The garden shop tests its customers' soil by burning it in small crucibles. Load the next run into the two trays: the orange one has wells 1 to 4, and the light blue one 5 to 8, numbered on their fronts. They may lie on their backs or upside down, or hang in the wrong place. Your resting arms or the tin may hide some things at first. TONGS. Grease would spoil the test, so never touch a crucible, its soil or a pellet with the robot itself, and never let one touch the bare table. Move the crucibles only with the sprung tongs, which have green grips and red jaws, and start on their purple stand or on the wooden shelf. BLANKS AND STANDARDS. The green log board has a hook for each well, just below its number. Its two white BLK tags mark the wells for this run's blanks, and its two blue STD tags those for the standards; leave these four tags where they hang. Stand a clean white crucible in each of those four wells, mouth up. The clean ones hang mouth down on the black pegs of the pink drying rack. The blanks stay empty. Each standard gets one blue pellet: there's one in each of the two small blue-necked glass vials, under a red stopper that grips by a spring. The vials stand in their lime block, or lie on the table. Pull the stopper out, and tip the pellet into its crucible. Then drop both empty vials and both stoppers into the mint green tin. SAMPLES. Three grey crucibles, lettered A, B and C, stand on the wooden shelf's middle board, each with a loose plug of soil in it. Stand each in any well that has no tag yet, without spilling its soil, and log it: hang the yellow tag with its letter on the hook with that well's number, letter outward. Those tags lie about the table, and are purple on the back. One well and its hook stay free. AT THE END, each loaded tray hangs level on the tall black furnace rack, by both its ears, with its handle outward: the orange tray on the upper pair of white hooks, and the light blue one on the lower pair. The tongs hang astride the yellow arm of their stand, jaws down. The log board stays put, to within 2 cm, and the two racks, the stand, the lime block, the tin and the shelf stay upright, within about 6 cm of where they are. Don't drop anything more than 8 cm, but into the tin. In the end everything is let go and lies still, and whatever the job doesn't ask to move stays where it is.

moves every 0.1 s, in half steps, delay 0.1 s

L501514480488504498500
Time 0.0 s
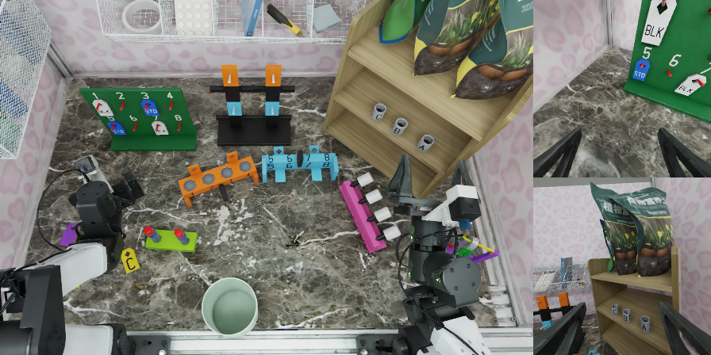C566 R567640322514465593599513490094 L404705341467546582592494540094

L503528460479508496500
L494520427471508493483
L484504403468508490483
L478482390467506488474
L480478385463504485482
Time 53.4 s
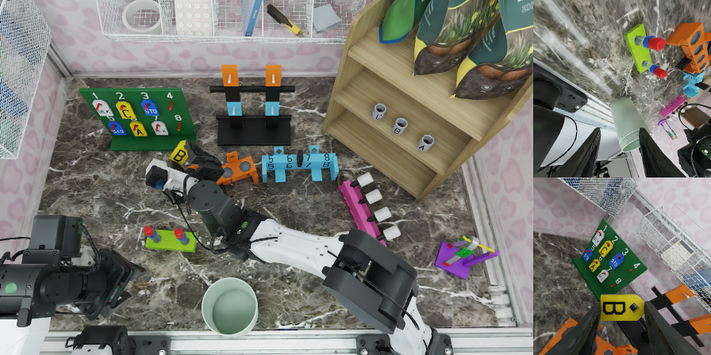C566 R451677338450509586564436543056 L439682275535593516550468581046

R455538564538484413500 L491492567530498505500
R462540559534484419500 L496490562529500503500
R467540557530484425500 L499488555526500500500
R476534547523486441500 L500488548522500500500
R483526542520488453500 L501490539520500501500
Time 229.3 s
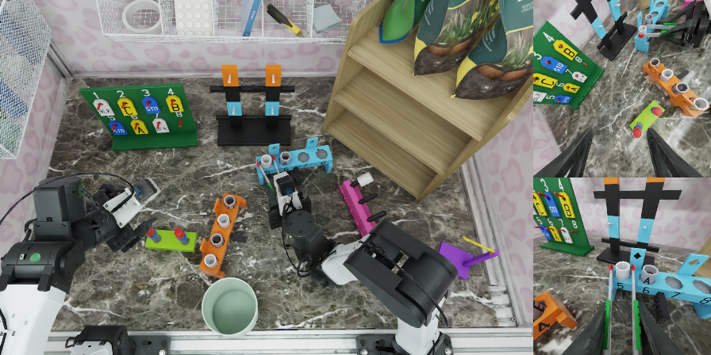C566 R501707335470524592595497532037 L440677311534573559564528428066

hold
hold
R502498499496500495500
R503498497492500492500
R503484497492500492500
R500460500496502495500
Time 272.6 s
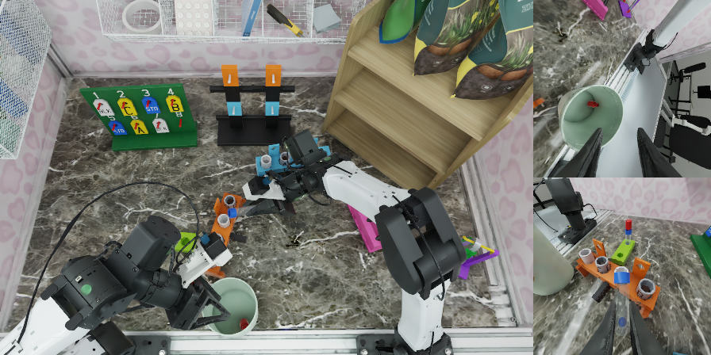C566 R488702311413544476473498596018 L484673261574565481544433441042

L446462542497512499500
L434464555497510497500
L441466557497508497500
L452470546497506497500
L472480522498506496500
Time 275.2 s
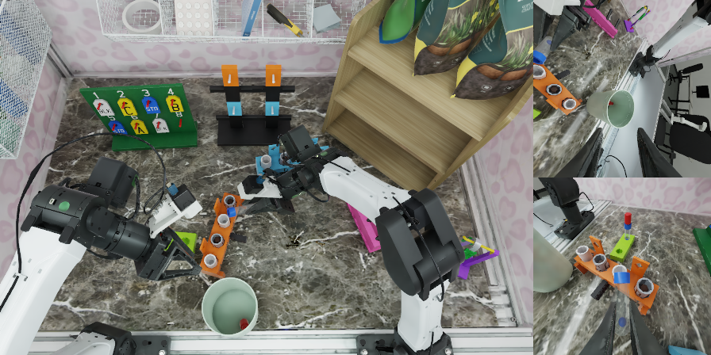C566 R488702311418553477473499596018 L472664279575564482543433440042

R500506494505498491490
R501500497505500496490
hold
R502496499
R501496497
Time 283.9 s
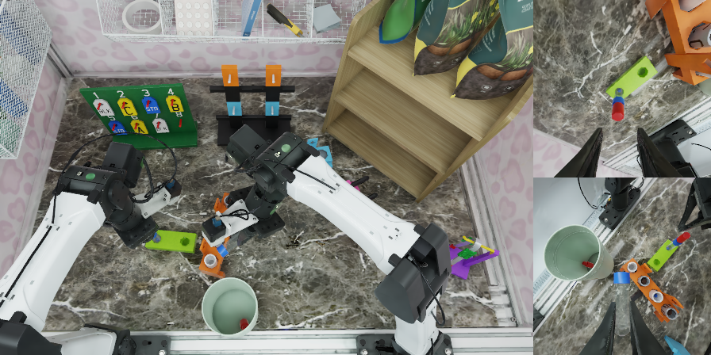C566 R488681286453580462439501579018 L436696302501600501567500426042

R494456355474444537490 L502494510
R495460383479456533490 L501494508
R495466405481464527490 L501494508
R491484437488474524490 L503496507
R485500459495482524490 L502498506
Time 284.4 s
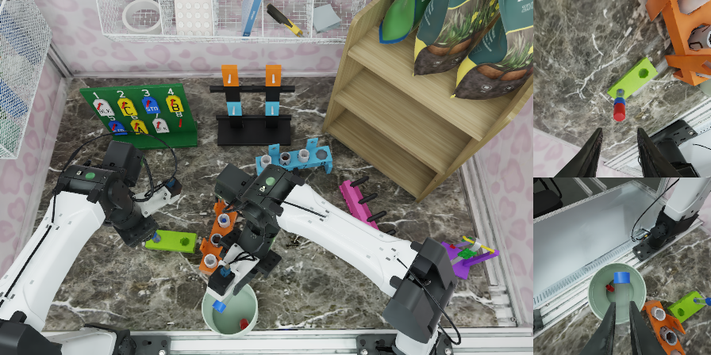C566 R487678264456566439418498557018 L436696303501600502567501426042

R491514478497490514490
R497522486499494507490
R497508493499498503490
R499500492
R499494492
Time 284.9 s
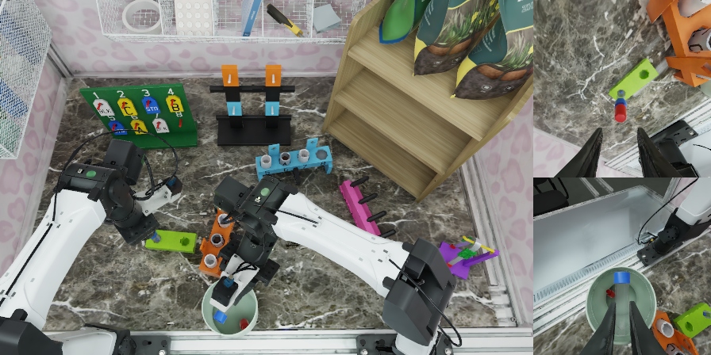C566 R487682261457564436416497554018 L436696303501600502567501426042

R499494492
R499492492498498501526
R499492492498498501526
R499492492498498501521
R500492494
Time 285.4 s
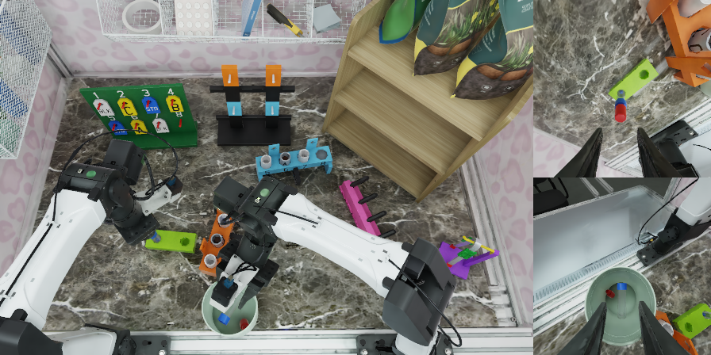C566 R487682261457564436415496553042 L436696303501600502567501425042

R500492496
R501492497
R499492498
R499492498
R497494499
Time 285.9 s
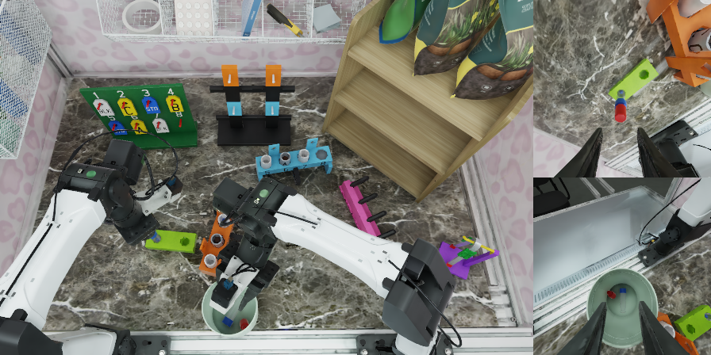C566 R487682261457563435415497553042 L436696303501600502567501425042

hold
R506476498499500498500
R512456497498502494500
R526464515502512488500
R543484532506520482500
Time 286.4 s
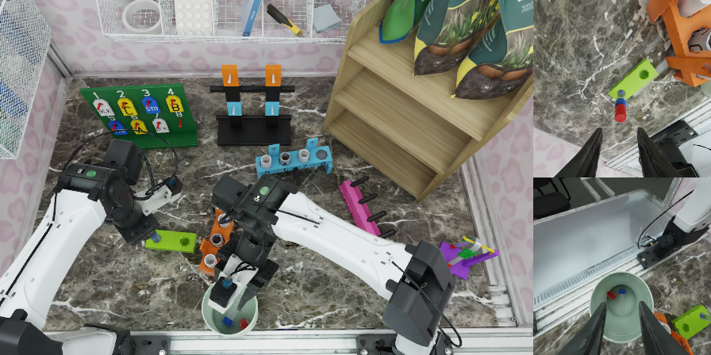C566 R487678260457563435415496553042 L436696303501600502567501425042

R566498559513536479500
R582508587519548477500
R606512599522562476500
R618510603524570475500
R631516591523576473500
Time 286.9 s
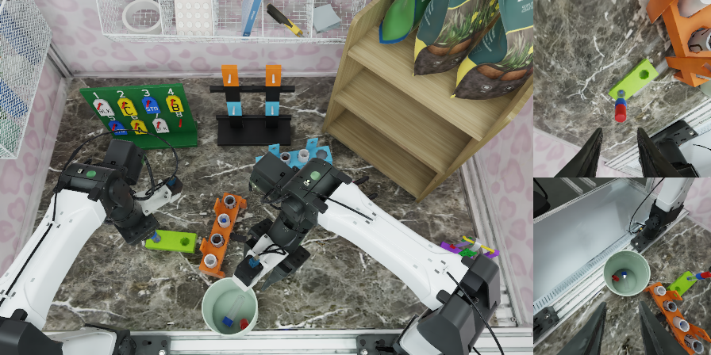C566 R497673269449569449427497569042 L436696303501600502567501425042

R632518584522578474500
R635530570519580473500
R636536563516582472500
R636542552515584472500
R636544546515584474500
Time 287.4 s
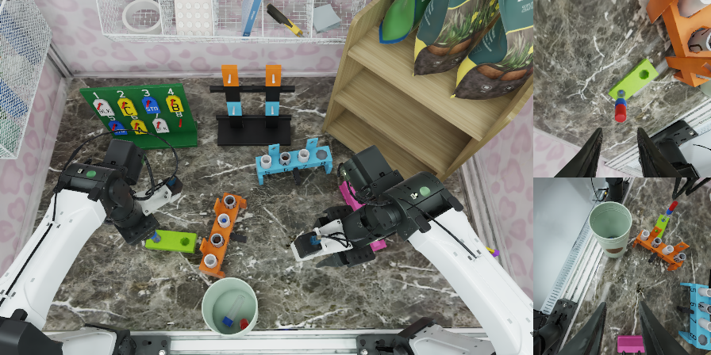C566 R522672280441579486468493595042 L436696303501600502567501425042

R633550534513586475500
R630552526512586476500
R619554520511582478500
R608552516509576481500
R590548513508564484500
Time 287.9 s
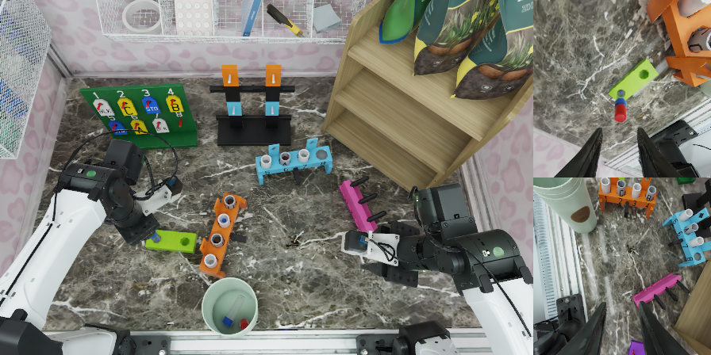C566 R545678282452585521519487597042 L436696303501600502567501425042

R574542513507554484500
R548534512502536490500
R531526511502522495500
R519520514500514496500
R515516515502510495500
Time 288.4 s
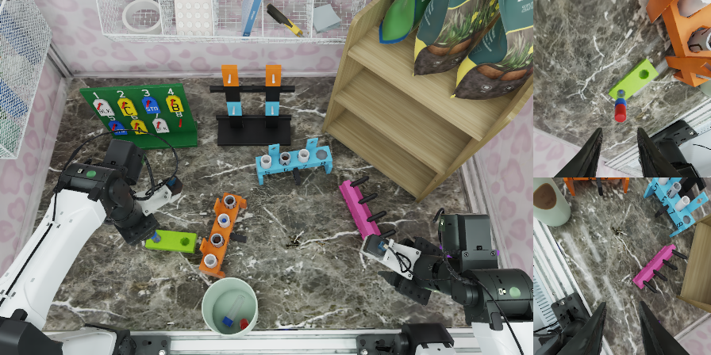C566 R555684280463586536544482588042 L436696303501600502567501425042

R514512518502508495500
R514514518500508496500
R512514519500508496500
R512514519500508496500
R511512517500506496500
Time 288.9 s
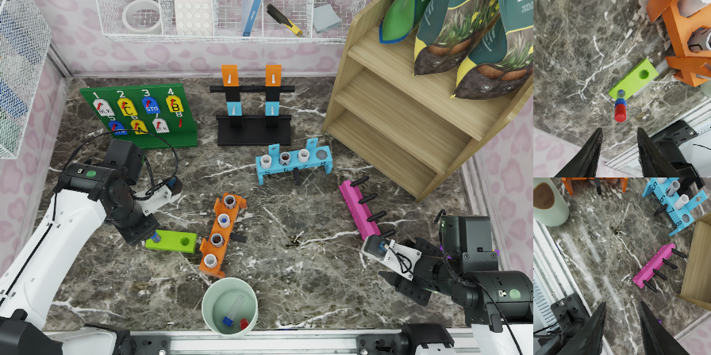C566 R555684280464586537545482587042 L436696303501600502567501425042

R510508513500506496500
R508504508
R503502503
hold
hold
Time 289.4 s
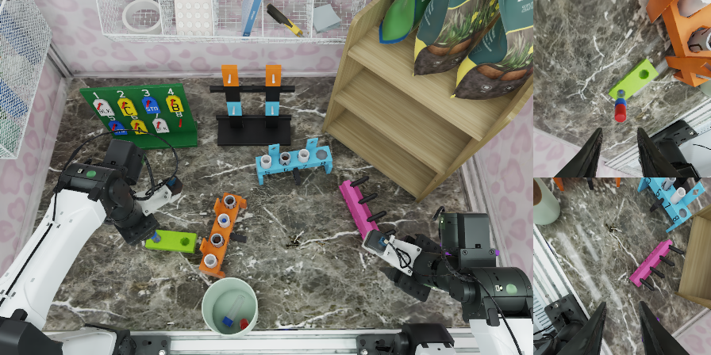C566 R557685282467586538548480586042 L436696303501600502567501425042

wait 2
L498518505
L495538509504500500500
L493556509
L493566505
L496548506503502501500
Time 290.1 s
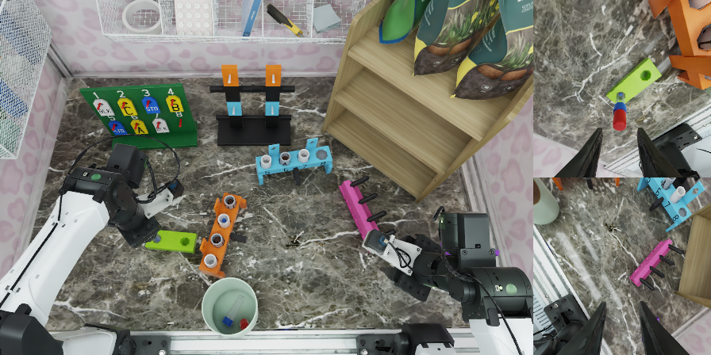C566 R557685282467586538548480585042 L436701303501600502567501425042

L500532504500502500500
L500518506
L499512503
L498510501
L497508499
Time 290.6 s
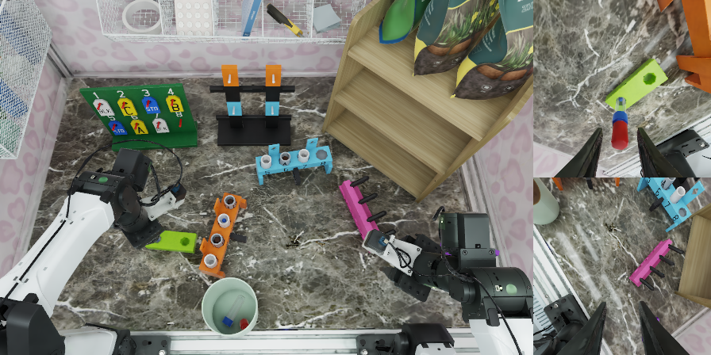C566 R557685282467586538548480585042 L436705303500600501567501425042

L497508499
L496508500
L497508499
L499506498
hold
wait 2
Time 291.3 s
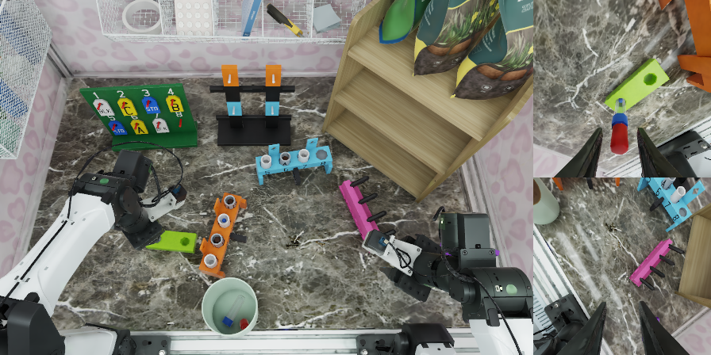C566 R557685282467586538548480586042 L436706303501600501566501425042

L497500499500502500460
L499500498500500500460
L500500500500500500481
L498500501500500500485
L500500500500500500485
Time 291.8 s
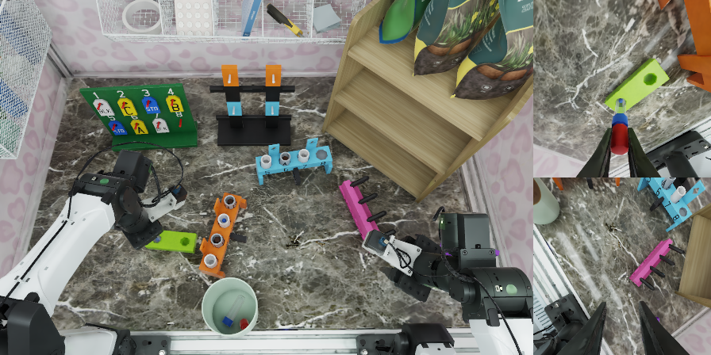C566 R557685282467586538548481586042 L436706303501600501565501424017

L500500500500500500485
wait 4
R499498513506500498500 L498482490498500501490
R498498527513502495500 L496464480494500500490
R489496548522504491500 L497440477492500501490
R483494563531506487500 L499416481494500500490
R461484579542506491500 L515406483494498492490
R446476589552510496500 L531410481492496486490
R421462587560510508500 L551406481491494478490
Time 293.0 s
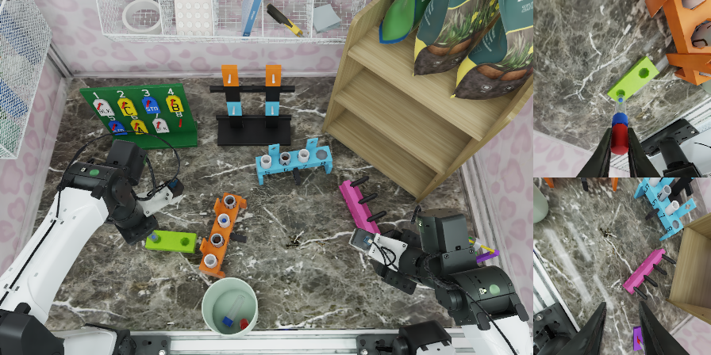C566 R552687287469583546543469585042 L436696303501600500566499424017

R406448582562514520500 L562400483490492472490
R390430565561514533500 L583402487491492463490
R382414549560516546500 L598410490491492456490
R379406522552514558500 L622432497490492446490
R382400503545514568500 L642446508493492436490
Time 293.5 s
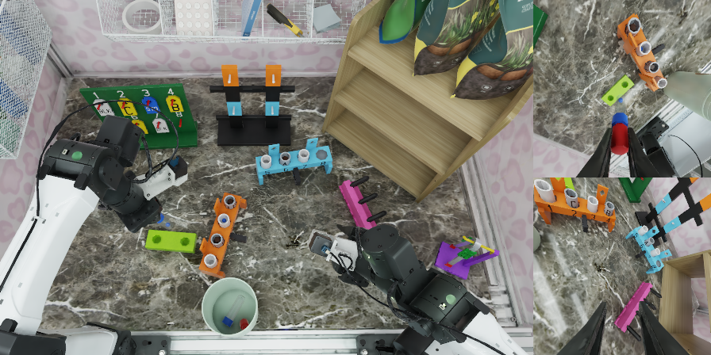C566 R530685293458564564541451577042 L448678305519598502567489426017

R398404488535512570500 L657460498485494428490
R410406477526510569500 L668466489479496422490
R434418475518508560500 L668458476472500421490
R449424476511508554500 L663454465465502421490
R471446486507508538500 L642450461463506431490
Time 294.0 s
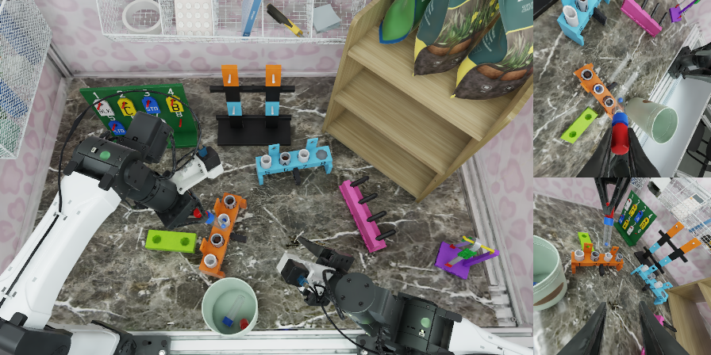C566 R509676285438539568551454573042 L474672302554584493557457430017

R482462494504508526500 L625448457465508437490
R493470505503508518500 L595454463470508449490
R497472508504508516500 L572462466475508461490
R498472510506508515500 L549472478482506473490
R497472508505508513500 L534482484486506482490
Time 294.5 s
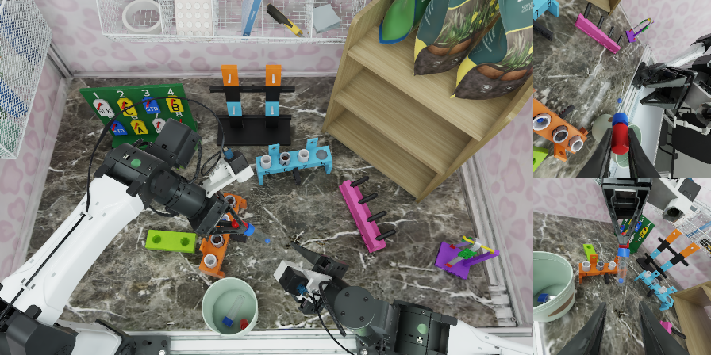C566 R506674282435535568554458573042 L491667296573565479541434437017

R497472508505506513500 L524486490491504489490
R497470508505506513500 L518488492494504490490
R497474508505506511500 L517486493496504491490
R498480505504504509500 L517486493496504491490
R499486503502502506500 L515486494496504491490
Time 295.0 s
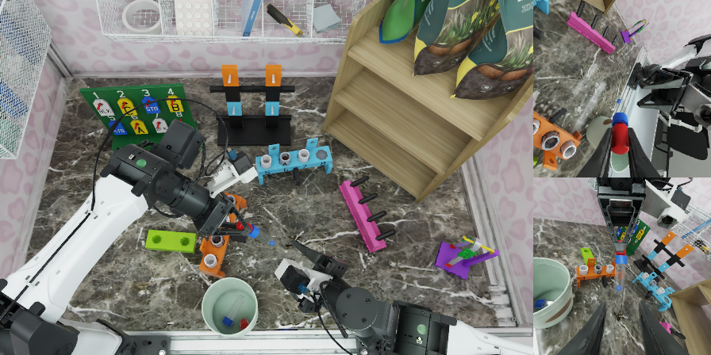C566 R506672283436531570557459571042 L494666295575561476538430440017

R498492501 L513486495496502491490
R500498500 L510488498500502494490
L506490500
L503494501
L501496502
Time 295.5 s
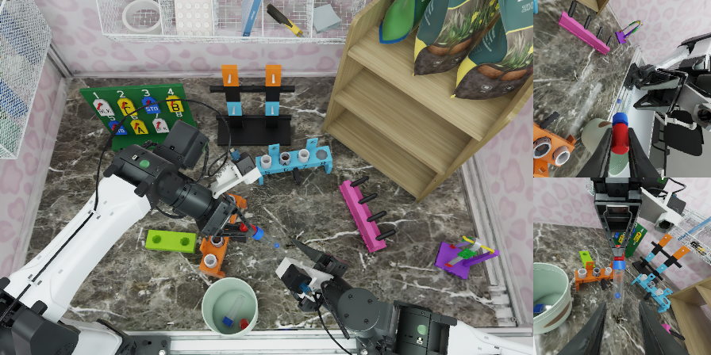C566 R506671284436529571559460570042 L496665294577558473534427441017

L499496503
hold
hold
hold
hold
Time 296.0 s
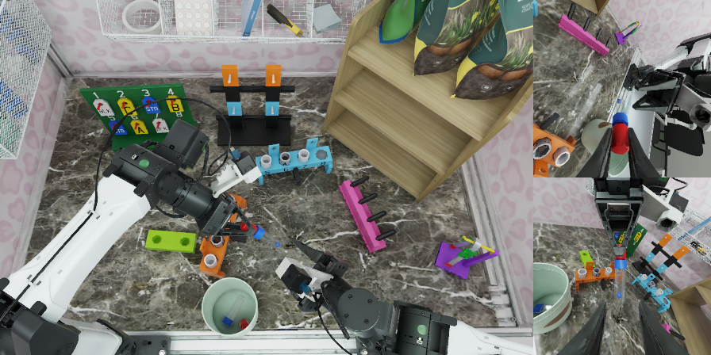C566 R506671284436529571559460570042 L496664294577558473534427440017

hold
R481496506504490498500
R462492513508480499500
R452494524508482499500
R451496533507488501500
R463496526505494502500
R479498522503500503500
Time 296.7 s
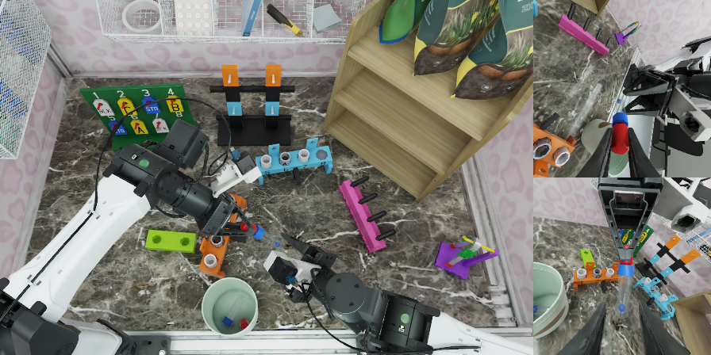C566 R501675287434532568554457572042 L496664294577558473534427440017

R489486515504502505500
R494486511
R495486509
R497486508
R497486508
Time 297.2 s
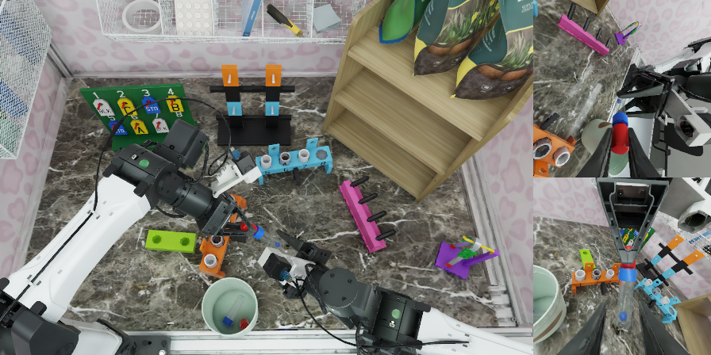C566 R499675288434531568554457572042 L496664294577558473534427440017

R497486508
R496488506
R497492503
hold
hold
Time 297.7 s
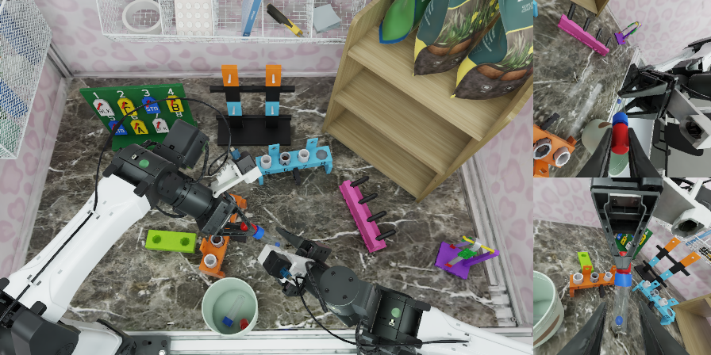C566 R499673289434529569555457571042 L496664294577558473533427440017

hold
R500502500500500500460
R500502500500500500460
R500502500500500500480
R500500500500500500484
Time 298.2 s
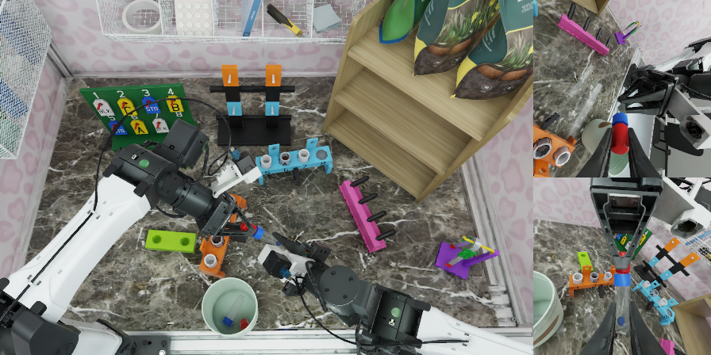C566 R499673290434529569555457571017 L496664294577558473534427440017

R500500500500500500484
R500500500500500500484
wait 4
R502502499 L498498501
R504504498 L494496500
R506506498 L490492502
R509508496 L487488501
R511512495 L484486502
R516516496 L482486503
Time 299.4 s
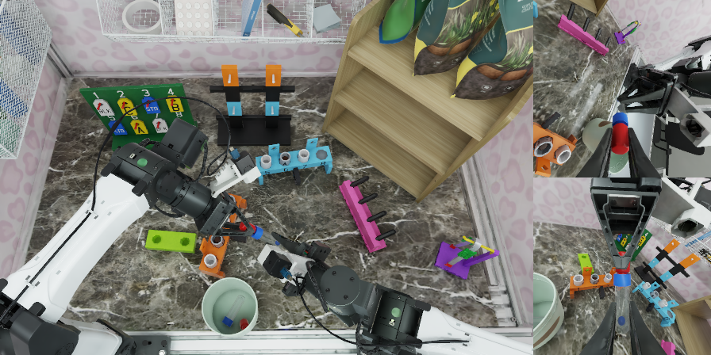C566 R498673289433528569555457572017 L495663294577558473533428439017

R517522495 L480490504
R519524494 L480492504
R517524495 L484492502
R517526495 L486492503
R517526495 L491496504
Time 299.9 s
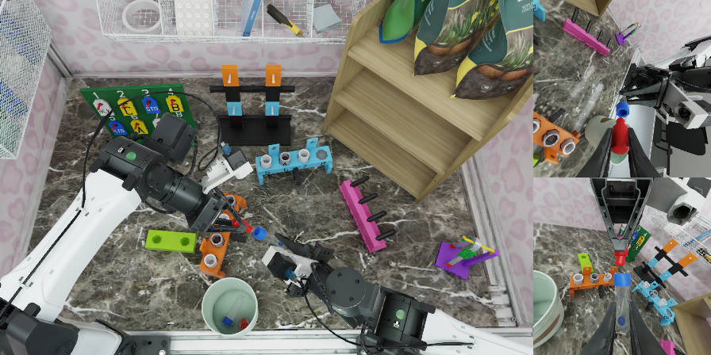C566 R500673289433527569556458571017 L492661295577558474534429438017

R515526494 L493500503
R513524495 L494504502493500499490
R511522495 L497504503493500499490
R509524496498500494490 L499504503493498499490
R509522496
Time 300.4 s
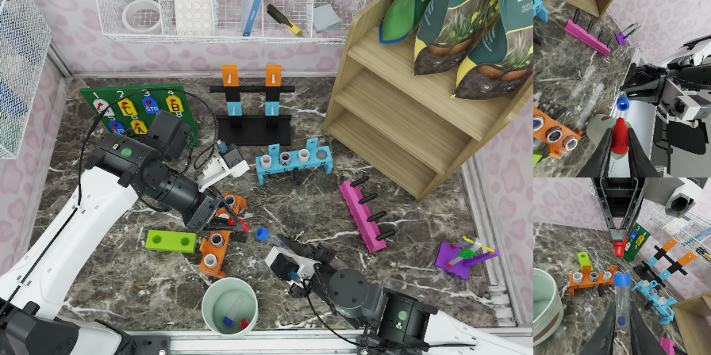C566 R501673289433527569556458571017 L490660295577559474534429438017

R509522496498500494490
R507518497
R506512498
R504508498
R502504499
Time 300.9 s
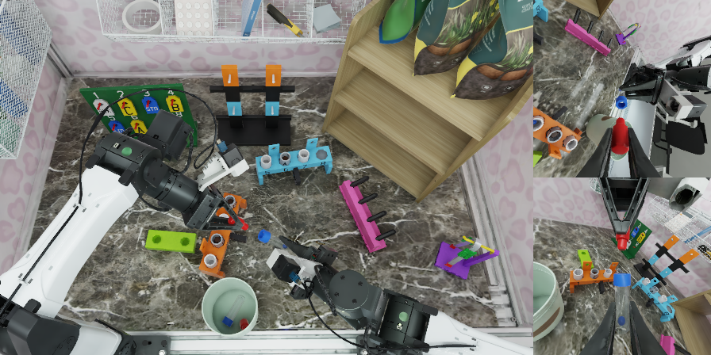C566 R502676288433528569555457571017 L490660296577558474534428439017

hold
hold
hold
hold
hold
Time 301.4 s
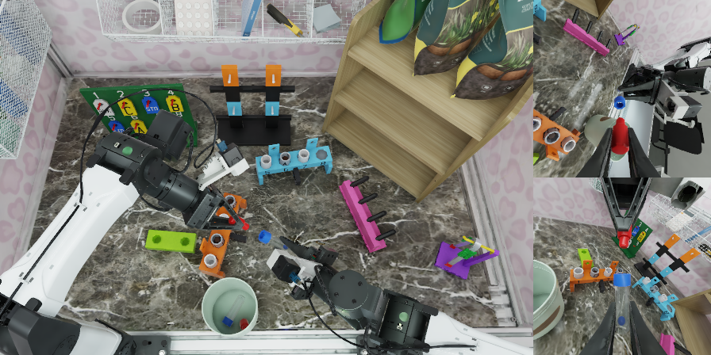C566 R502676288434529569555457571017 L491660296578557474533427440017

L498506486493498505490
L499512472489496509490
L497516451483490516490
L496514437484486519490
L493510410484484524490
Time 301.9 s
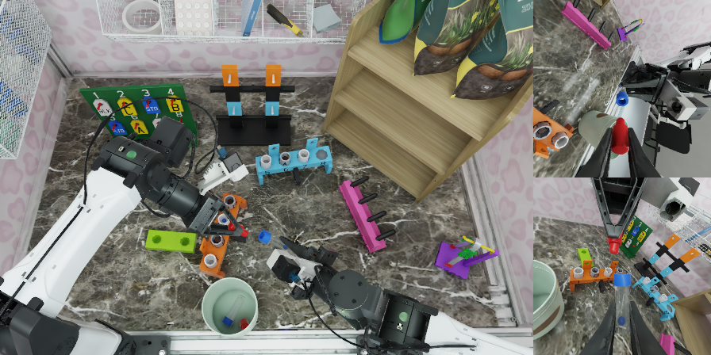C566 R502676288434529569555457571017 L490663292576558470539423449017

L490512396480482525490
L483520397480482525490
L478528405480482525490
L481528428487486521490
L484524446493488516490
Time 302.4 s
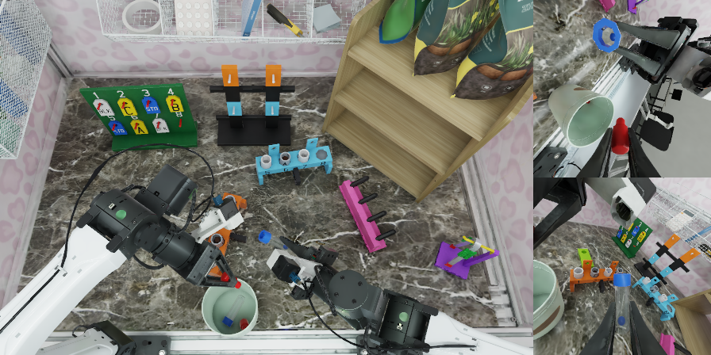C566 R502676288434529569555457571017 L487667270570563465553422466017

L491530469501492508490
L496538484506496504490
L498538494505498502490
L499530498505500502490
L500514500506502500490
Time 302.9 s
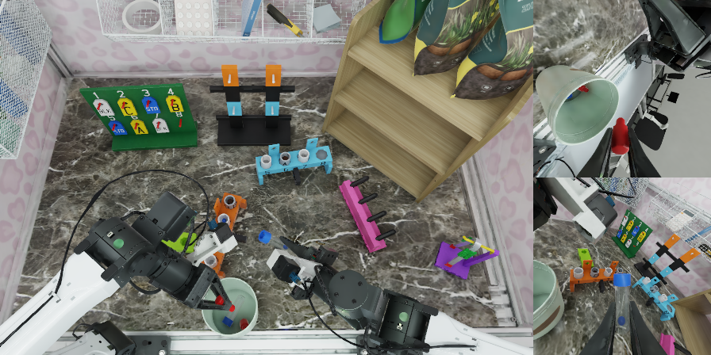C566 R502676288434529569555457571017 L485673262568564463558423473017

L501504502508502499490
L501500502508502499490
L501500502508502499490
L501500502508502499526
L501500502508502499526
L501500502508502499521
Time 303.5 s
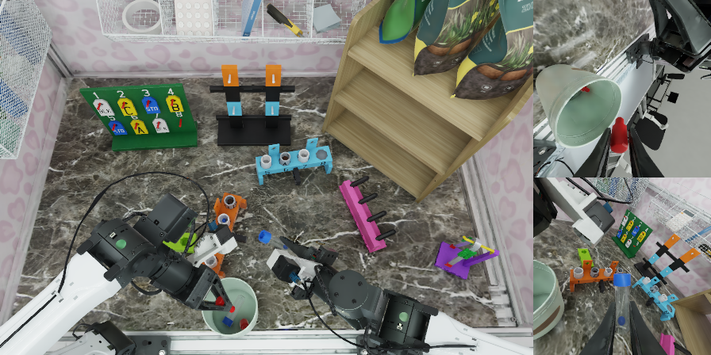C566 R502676288434529569555457571017 L485675262567564462558423474031

L500500500506502500500
hold
hold
hold
hold
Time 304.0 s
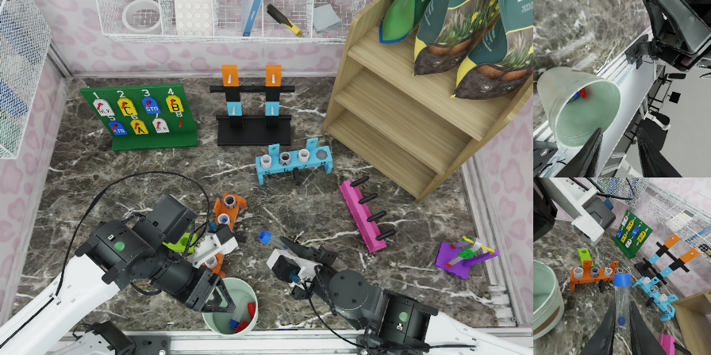C566 R502676288434529569555457571017 L485674262567564464558423472042

hold
hold
R497496508492506506490 L496482495498502501500
R494490518483514511490 L490464491495504504500
R491496536469528519490 L490452513496504502500
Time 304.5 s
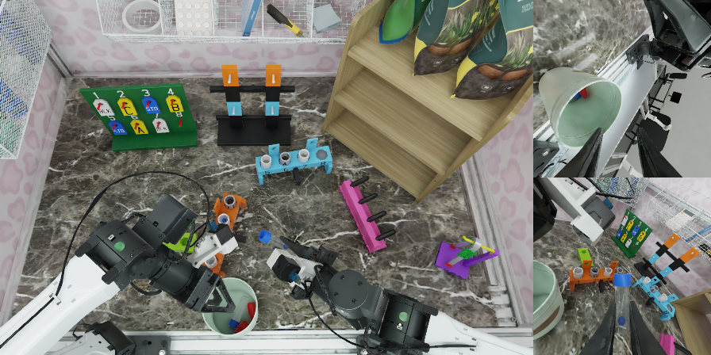C566 R502676289434530569556458571017 L485674262567565464558424471042

R488496550459542526490 L491448536498504501500
R485500569449556534490 L487466568500500504500
R483504580445564540490 L479476586501496508500
R480510588445570544490 L456498581512488512500
R479516591446572548490 L437516567522482517500
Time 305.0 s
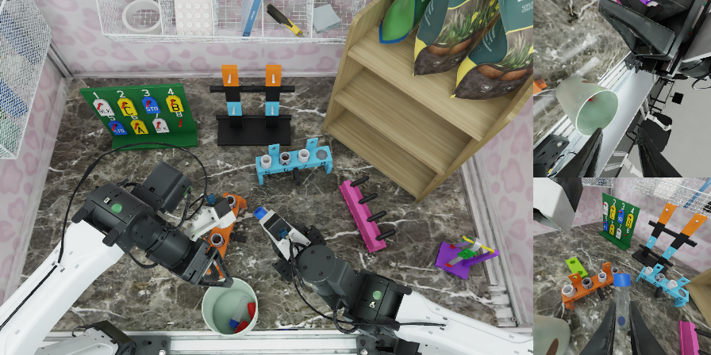C566 R497677300449541575578485561017 L484667274567567467559425469042

R480526593449574549490 L405534552534470525500
R482532594453576550490 L384544548545460531500
R487542594458578550490 L366552542550452538500
R489548593462578548490 L358554539549448540500
R495550587469574545490 L367554533543448541500
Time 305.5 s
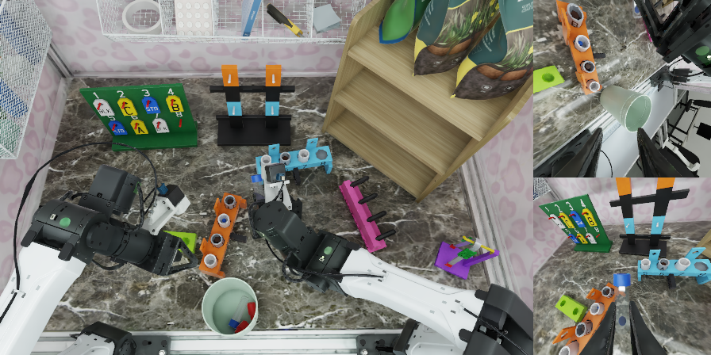C566 R491683321470554579595522521017 L464674283559581499577443470042

R498552583476570540490 L377550527535450537500
R500544567483558533490 L402540519526458532500
R498538559489548526490 L417532515520464527500
R500542541494532518490 L447522509511476517500
R501548528499522513490 L467514503504482509500
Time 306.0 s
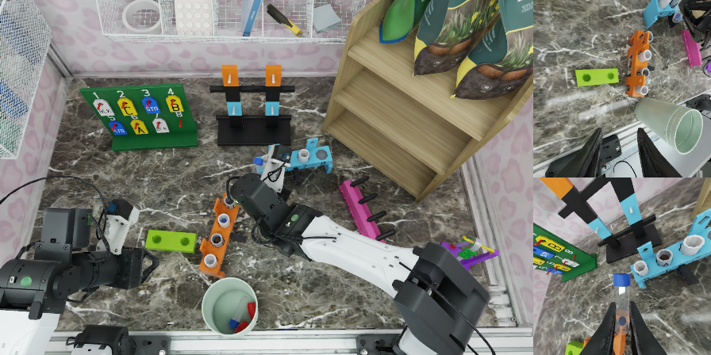C566 R489691336485561578590541485017 L444683285539587529592464484042

R501546513500512506490 L484506502502490504500
R502542504498504501490 L489502505501492502500
R504530500 L492502506500494500500
R504522500 L494500507
R504520500 L494500507
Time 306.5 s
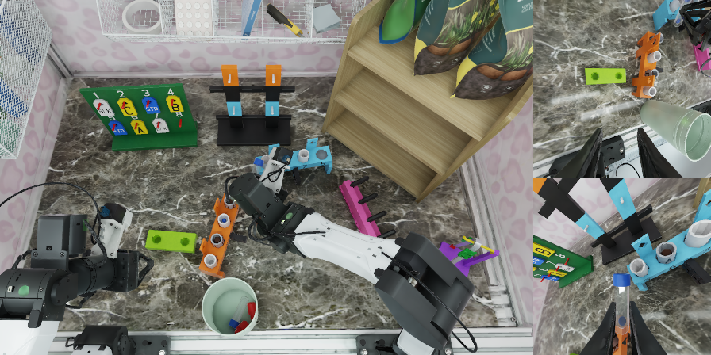C566 R489697339487562578587545479017 L441685285534588532594468488042

R506520498 L496500506
R506518498 L496500506
R504512498 L497500503
R503504501
hold
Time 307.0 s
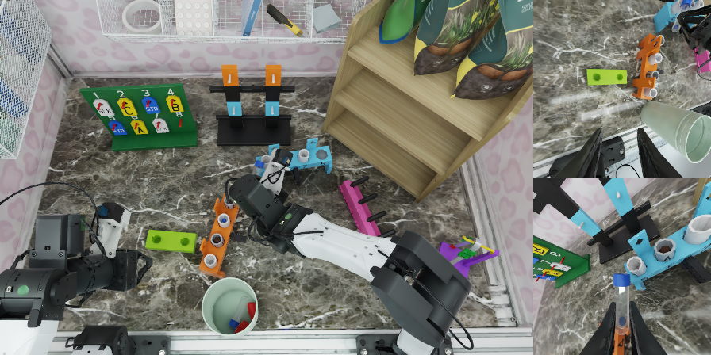C566 R489699338487562577587544479017 L440684285534588533594468489042

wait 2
R498504496492498501490
R495510489480496504490
R500510494473496507490
R499504498468496511490
R502496510479500511490
